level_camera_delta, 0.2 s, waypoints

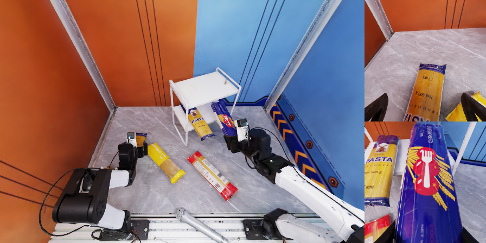R 237 587 408, -24 46 85, 96 0 27, 61. L -266 702 440, -14 37 92, 99 10 11, 96. Camera 792, 0 76 65, 100 1 0

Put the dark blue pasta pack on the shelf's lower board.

R498502506498500500460 L500500500500500500500
